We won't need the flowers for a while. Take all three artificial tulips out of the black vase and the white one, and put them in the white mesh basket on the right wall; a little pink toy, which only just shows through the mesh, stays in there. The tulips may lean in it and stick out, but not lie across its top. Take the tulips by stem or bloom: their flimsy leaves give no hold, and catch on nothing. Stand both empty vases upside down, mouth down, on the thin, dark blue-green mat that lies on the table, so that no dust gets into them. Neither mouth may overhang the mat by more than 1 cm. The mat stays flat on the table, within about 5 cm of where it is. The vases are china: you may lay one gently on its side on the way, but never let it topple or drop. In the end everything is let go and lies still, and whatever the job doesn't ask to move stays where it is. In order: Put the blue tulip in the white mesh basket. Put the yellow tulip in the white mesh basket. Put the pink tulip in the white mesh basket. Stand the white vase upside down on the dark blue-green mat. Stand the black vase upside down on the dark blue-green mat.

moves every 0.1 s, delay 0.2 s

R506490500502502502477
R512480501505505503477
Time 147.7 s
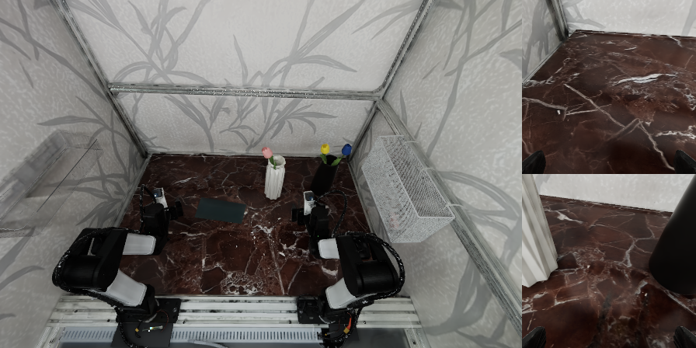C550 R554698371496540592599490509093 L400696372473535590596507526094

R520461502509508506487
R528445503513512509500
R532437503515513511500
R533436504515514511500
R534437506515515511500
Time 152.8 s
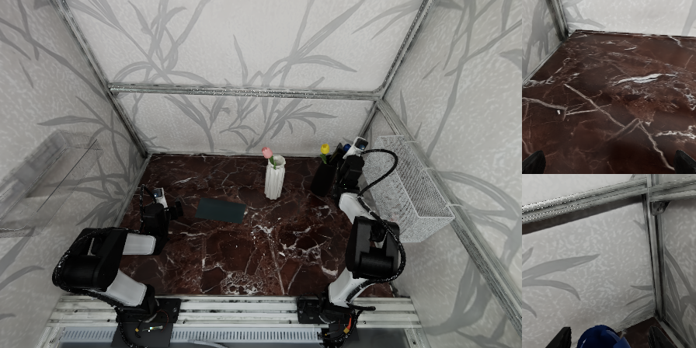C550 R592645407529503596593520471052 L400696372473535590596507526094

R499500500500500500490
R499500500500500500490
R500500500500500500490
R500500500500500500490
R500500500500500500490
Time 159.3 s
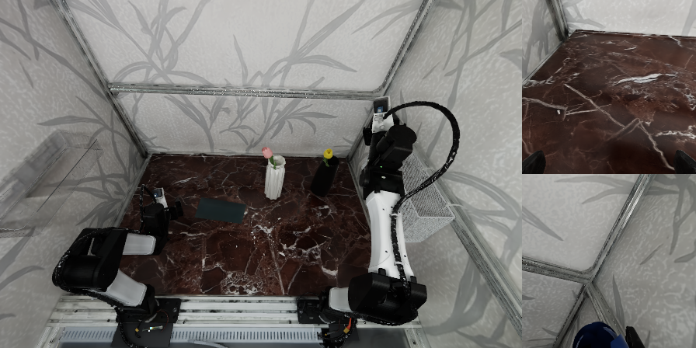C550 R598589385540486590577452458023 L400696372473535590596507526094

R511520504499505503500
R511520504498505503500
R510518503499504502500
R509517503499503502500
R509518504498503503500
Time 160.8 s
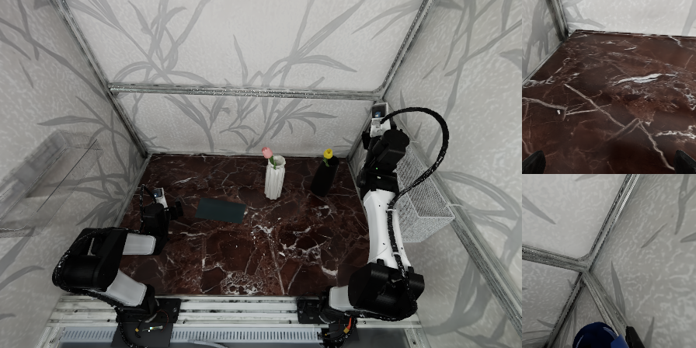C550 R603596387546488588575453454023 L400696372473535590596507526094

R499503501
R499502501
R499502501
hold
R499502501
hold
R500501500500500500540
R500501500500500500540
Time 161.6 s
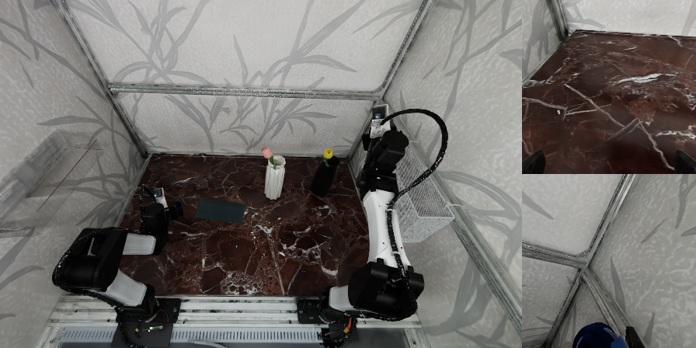C550 R603597387547489588575453454023 L400696372473535590596507526094

R499501500500500500540
R499499499500500500532
R500497499500500499525
R500497499500500499509
R500497499
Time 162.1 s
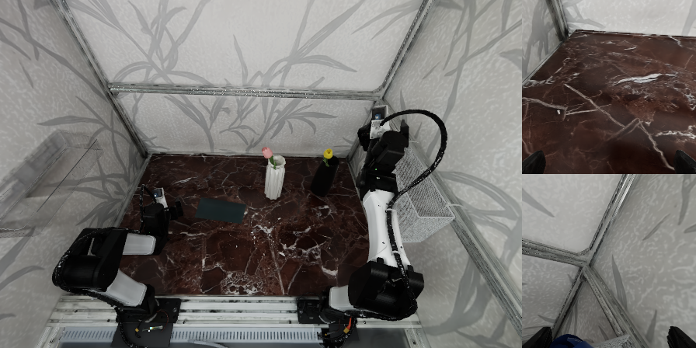C550 R604599387547491588576453454093 L400696372473535590596507526094

R499496499
R500496499
R494497486
R487498473
R480504462501498501495
R475503456502496502495
R473504456503495503490
R481503470503496503490
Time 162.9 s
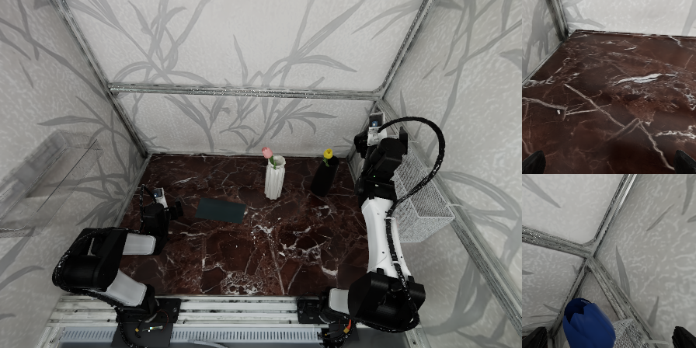C550 R599603379546493589577453457089 L400696372473535590596507526094

R481515479501494505490
R479525485500491507490
R475535484500489508493
R478522486502490507500
R476517487504489507500
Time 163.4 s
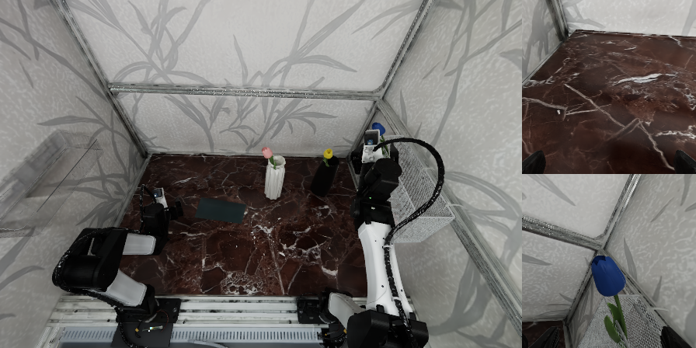C550 R592612370540497591582456463072 L400696372473535590596507526094

R474515488505488508500
R471524487504487509500
R476516490505489507500
R476515493506489507500
R474516495506488508500
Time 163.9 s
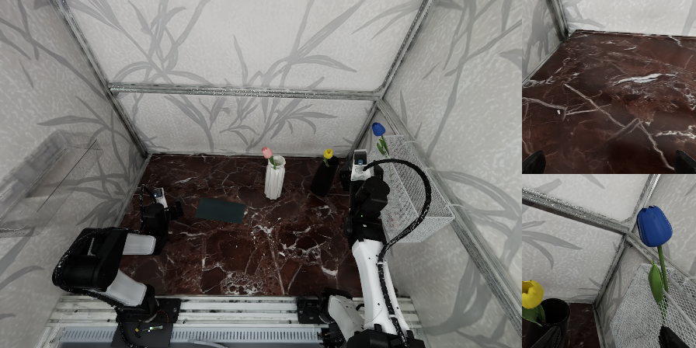C550 R584625365530503595589464474072 L400696372473535590596507526094

R472521496505488508500
R476514496505490507500
R479508497506491506500
R482503497507492506500
R483503497507493505500
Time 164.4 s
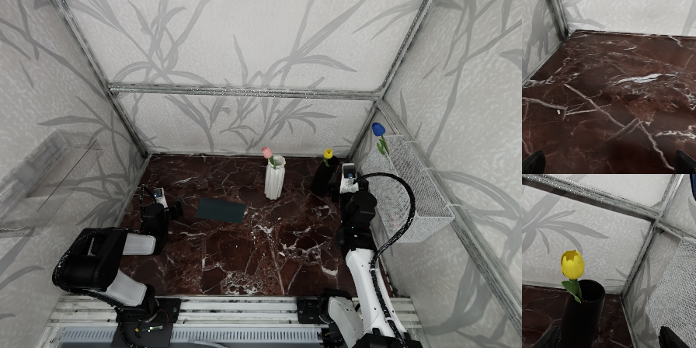C550 R577637365519507598594471484072 L400696372473535590596507526094

R484502497507493505500
R486499498507494504500
R488496498506495503500
R489495498506495503500
R490496498505496503500
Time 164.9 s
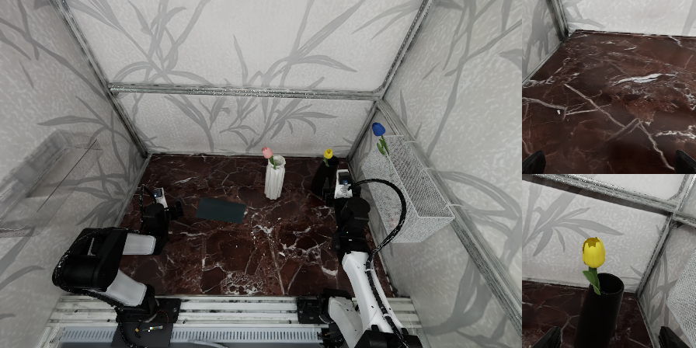C550 R573643365513506599596476489072 L400696372473535590596507526094

R490499498505496503500
R490500498504496503500
R492498498504496502500
R493495499504497502500
R494493499504497501500
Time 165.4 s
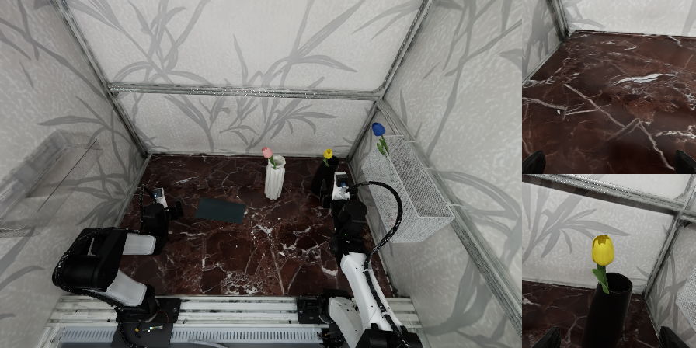C550 R571645365510505599597478491072 L400696372473535590596507526094

R495493499504498501500
R495494499504498501500
R496495499504498501500
R496496499503498501500
R497496499
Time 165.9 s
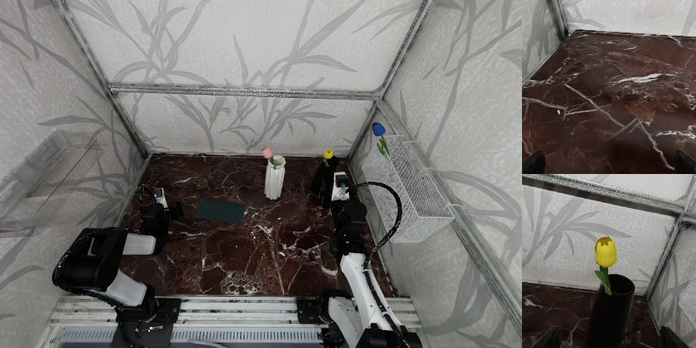C550 R570644365509503600597479492072 L400696372473535590596507526094

R498497499
R499498499
hold
hold
hold
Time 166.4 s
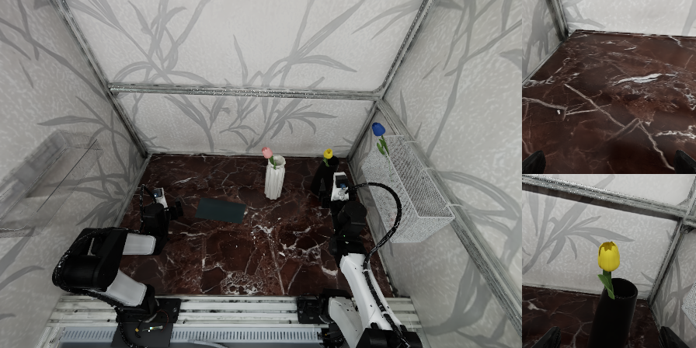C550 R569643365507501600598480493072 L400696372473535590596507526094

R501499512
R501499524
R501499538
R501491545
R501482545504501500500
R502479544505501500500
R502481541505501500500
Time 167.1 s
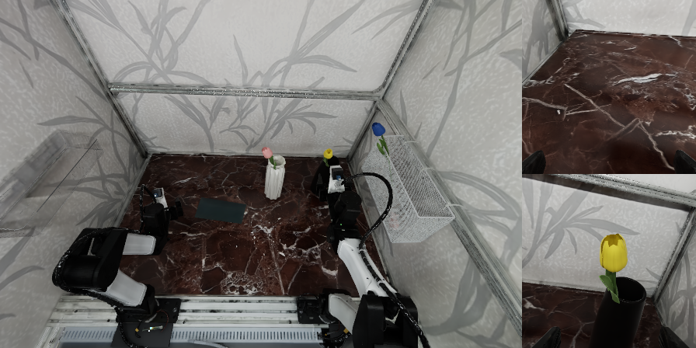C550 R569647377507506600598480495072 L400696372473535590596507526094

R503485538504501500500
R503489532503501500500
R502490522503501500500
R502491518503501500500
R502491517
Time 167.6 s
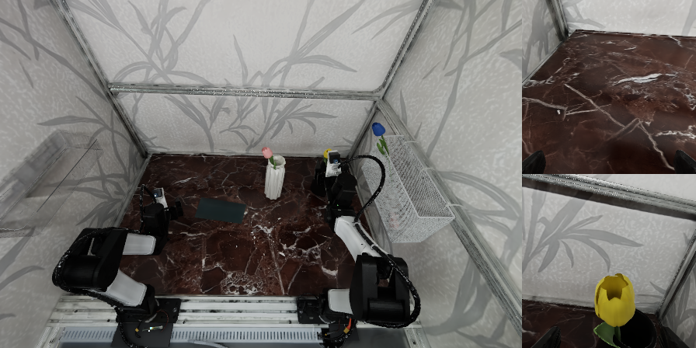C550 R570645391506504600598480495072 L400696372473535590596507526094

R503491518
R503493517
R502493515
R503494515
R503494515
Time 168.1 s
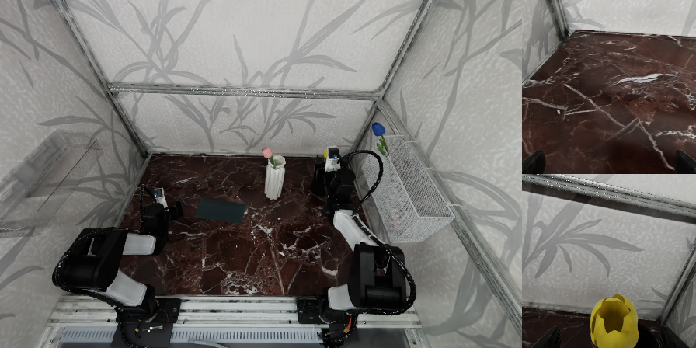C550 R570644395506503600598480494072 L400696372473535590596507526094

R503494515
R503495512
R503495509
R502495507501502500495
R502495506501502500495
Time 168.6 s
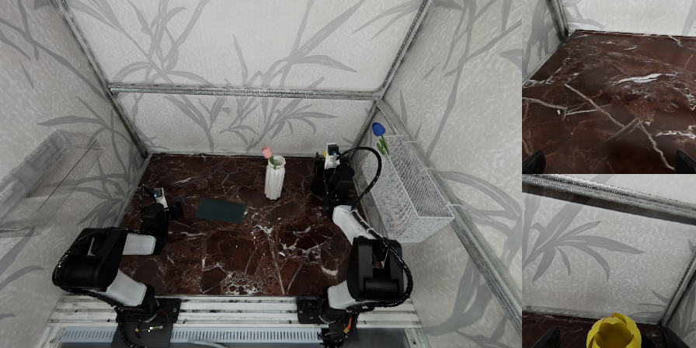C550 R570644398506503600598480494072 L400696372473535590596507526094

R502495506501501500490
R503497505501501500490
R503499503500501500490
R503500501500501500490
R503500500500501500490
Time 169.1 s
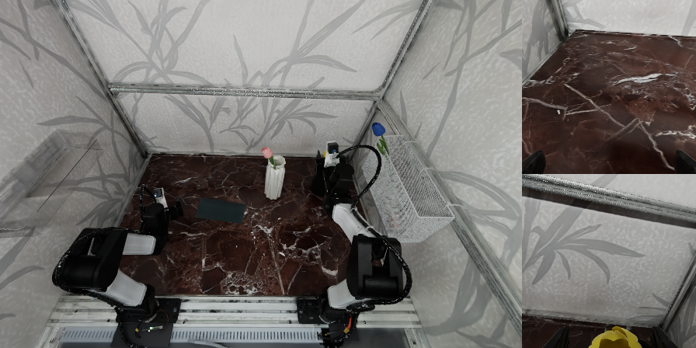C550 R570643399506502600598480494056 L400696372473535590596507526094

R502500500500501500490
R502500500500501500490
R502500500500501500490
R501500500500500500490
R500500500500500500490
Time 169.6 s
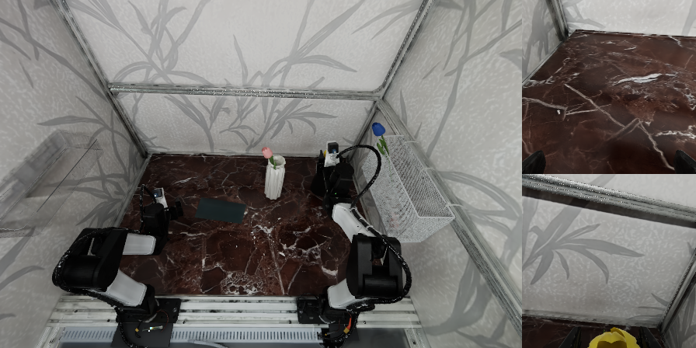C550 R570643399507502600598480493038 L400696372473535590596507526094

R500500500500500500490
R499500500500499500490
R499501500500499500490
R498501500500499500490
R497501500499499500490
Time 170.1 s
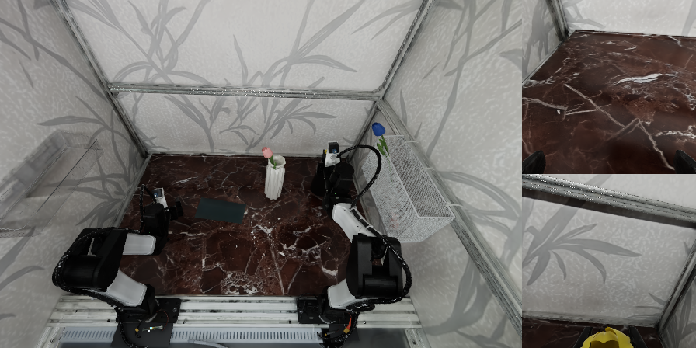C550 R571643399509501600598480492023 L400696372473535590596507526094

R498501500499499500495
R499501500499499500495
R499501500499499500495
R499501500499499500505
R498501500
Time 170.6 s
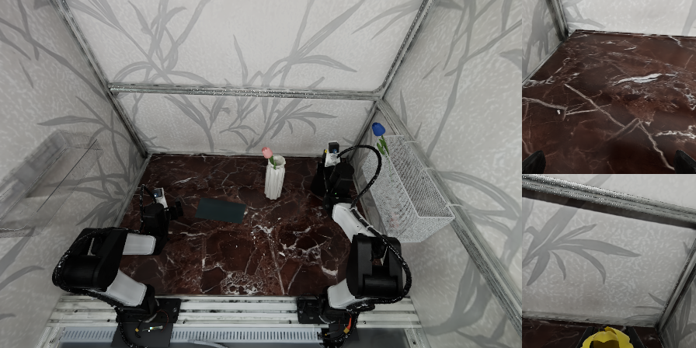C550 R571643399509501600598480492022 L400696372473535590596507526094

R498501500
R498501500
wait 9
R501487498
R501473497500500502500
R502451495500500503500
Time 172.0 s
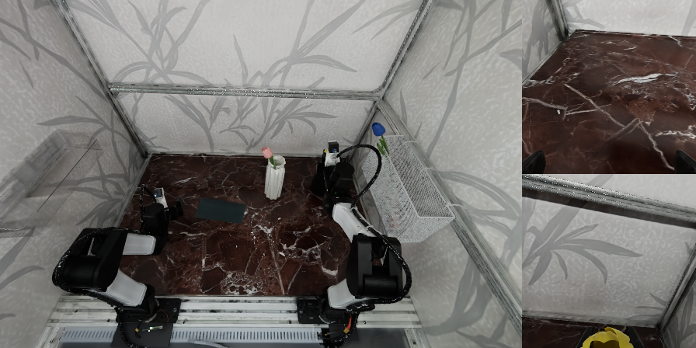C550 R571643400508502600598480493022 L400696372473535590596507526094

R502430491501500505500
R502416488502501505500
R502416486501501505500
R502427486498502505500
R502437487495502505500
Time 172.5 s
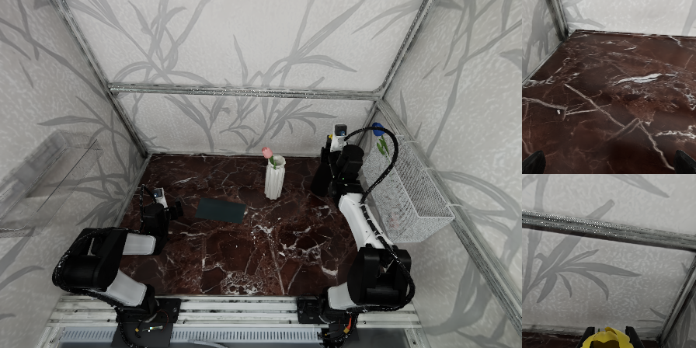C550 R570617399505500600599484495022 L400696372473535590596507526094

R502441487494502504500
R503444490494502504500
R499453491492502502500
R496462491490503499500
R489480484490503492500
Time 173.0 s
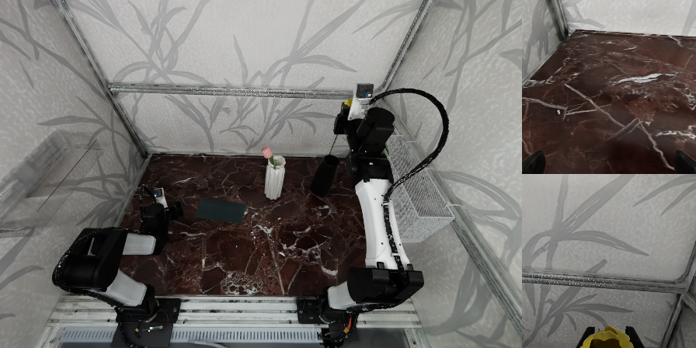C550 R569581393505496600599489495022 L400696372473535590596507526094

R482494477492504486500
R485508480492505484500
R487503476495506481500
R488492469500507478500
R491487469502507481500
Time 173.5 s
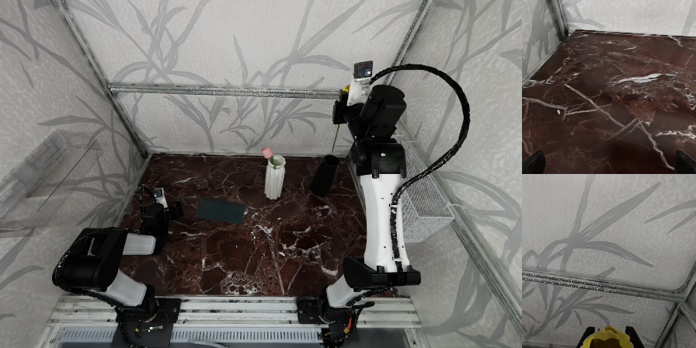C550 R560575387502504600597478499022 L400696372473535590596507526094

R491482465504507480500
R491482465504507478500
R493488473503507481500
R492487472503507480500
R493486470503508478500
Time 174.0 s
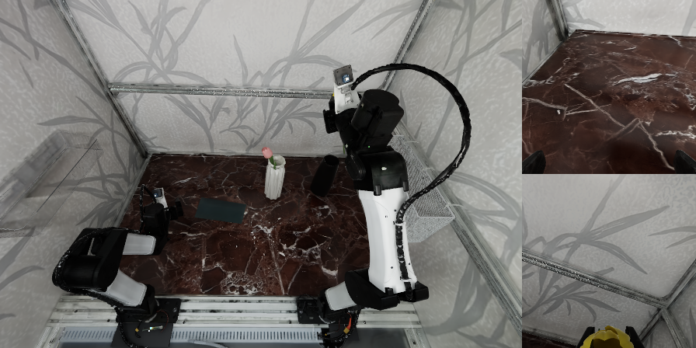C550 R550569375501501600590456499022 L400696372473535590596507526094

R495488474503508481500
R512483471505511483500
R529477467507514486500
R532478469507514488500
R539482476507513494500
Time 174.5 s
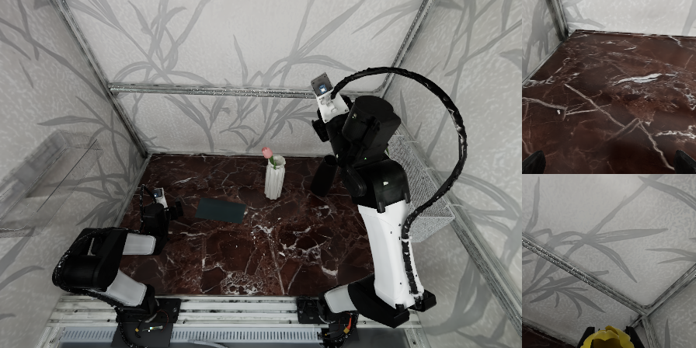C550 R547565366504498600578438495022 L400696372473535590596507526094

R545488486507513499500
R550493495506513502500
R534494499505508502500
R530492500506505505500
R533492499507505507500
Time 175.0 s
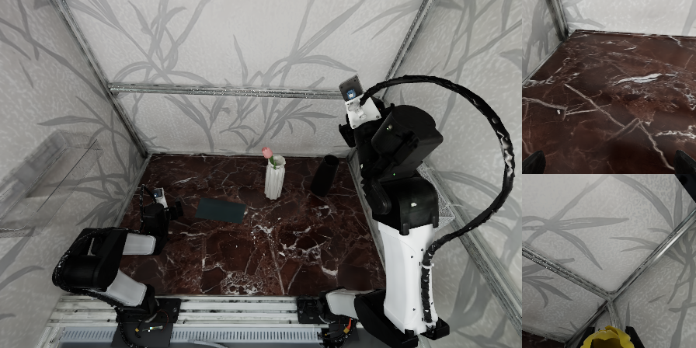C550 R563561358520493598574435481022 L400696372473535590596507526094

R541492498508507509500
R541499500507506512500
R537506503507505514500
R529509505506503514500
R527513508505503515500
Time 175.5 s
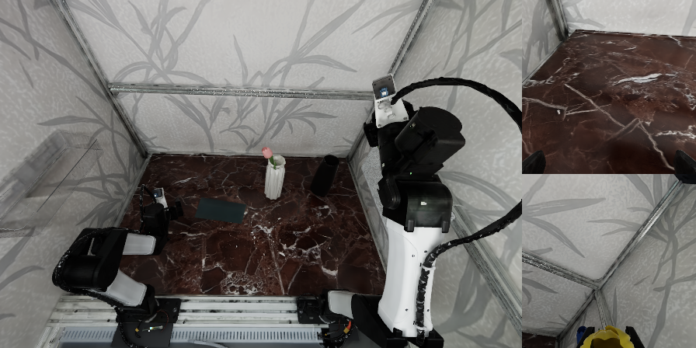C550 R579563358529494595578444472022 L400696372473535590596507526094

R528513508505504515500
R527512506505505513500
R525516508504505511500
R523519509504506510500
R521517508504506508500
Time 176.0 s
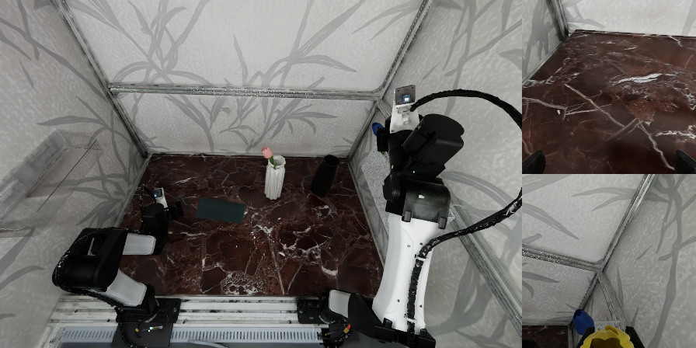C550 R590574362535502594585457469022 L400696372473535590596507526094

R519519509503507505500
R518518509503507503500
R516521510502506502500
R513514507502505502500
R511512506502505502500
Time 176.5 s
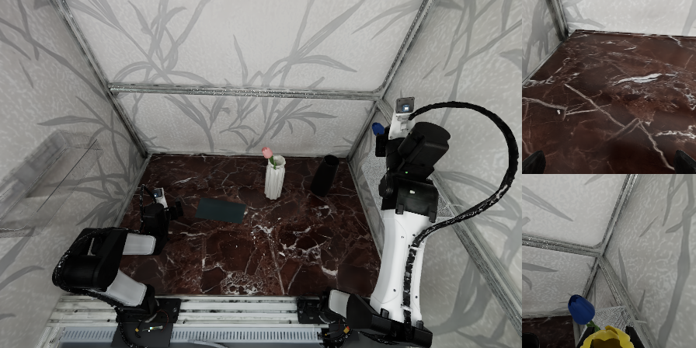C550 R596586366540508591586462466022 L400696372473535590596507526094

R510510505502505502500
R510513506501505502500
R510514505501505502500
R509514505500504502500
R509514505500504502500
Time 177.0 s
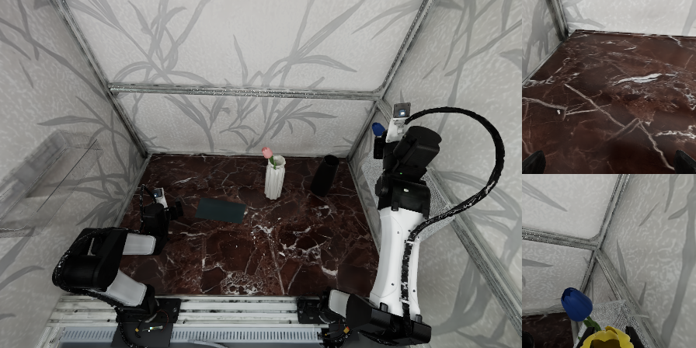C550 R599590368543509590585463463022 L400696372473535590596507526094

R508512504500503502500
R507513505500503502500
R507514505499503502500
R506512505499503502500
R505511504499503501500
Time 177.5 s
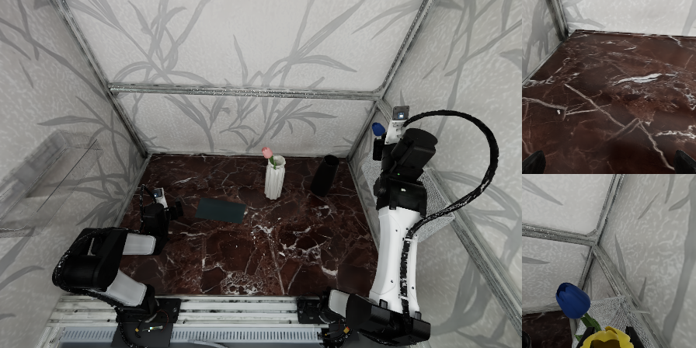C550 R600593369544510589585463462022 L400696372473535590596507526094

R505510504
R506510504500503501500
R506509503500503501500
R506509503
R504506502
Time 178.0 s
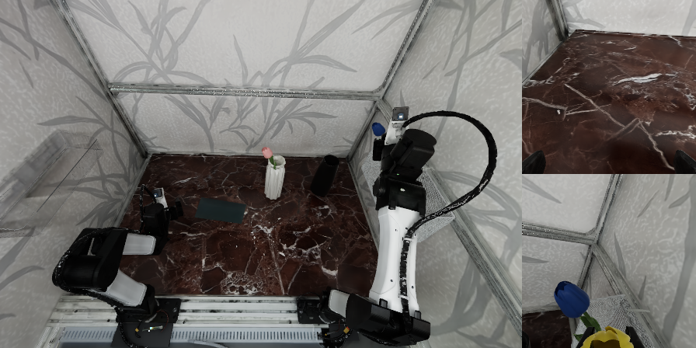C550 R601594369545510589584463461022 L400696372473535590596507526094

R503503502
R501502501
hold
hold
hold
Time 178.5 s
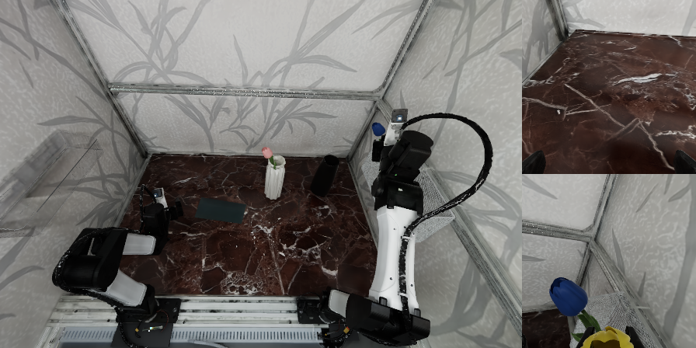C550 R602596369547511588584464459022 L400696372473535590596507526094

hold
hold
R500499501500499500540
R500500501500500500540
R499499500500500500540
R500499500500500499533
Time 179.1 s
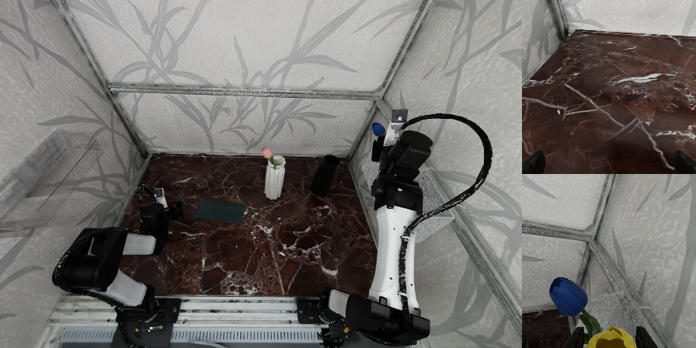C550 R602596370547511588584465460061 L400696372473535590596507526094

R501498499500500499525
R501498499500500499509
hold
hold
hold
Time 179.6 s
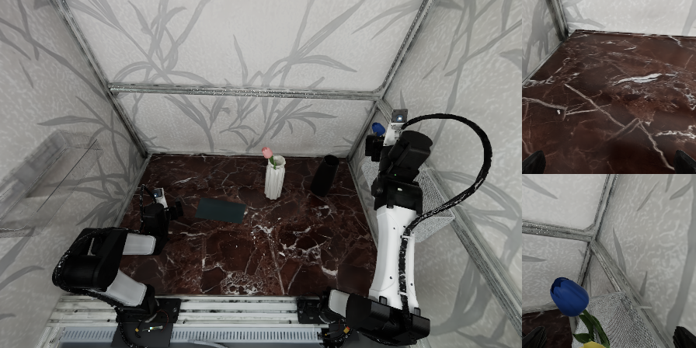C550 R602597370546511588585465460093 L400696372473535590596507526094

R494496488
R488494476
R478497467500498500495
R469499461501495500495
R466501463501494501490
R466512476501492502490
R465521490500490503490
R464530500500488503490
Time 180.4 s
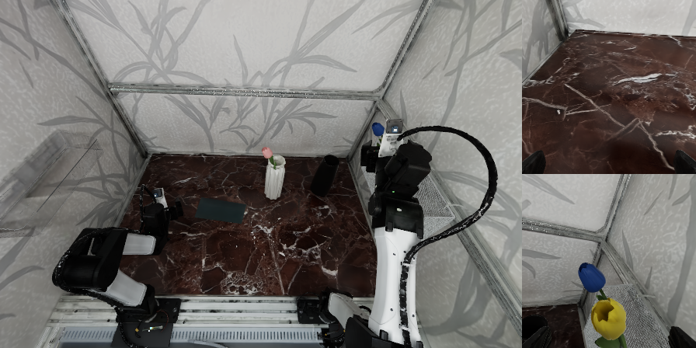C550 R590595358539509592587465466081 L400696372473535590596507526094

R476517502502491503493
R475510501505491503500
R470504499507489503500
R461509499508486504500
R472504499507489503500
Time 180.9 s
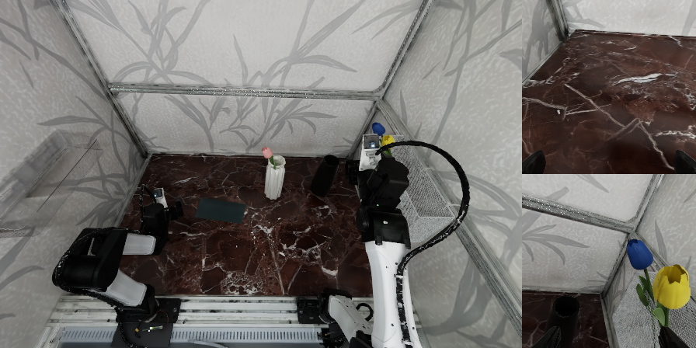C550 R579608360526514595592466480072 L400696372473535590596507526094

R472504500507490504500
R470505501507489504500
R461511501507486505500
R473505500507490504500
R473503500507490504500
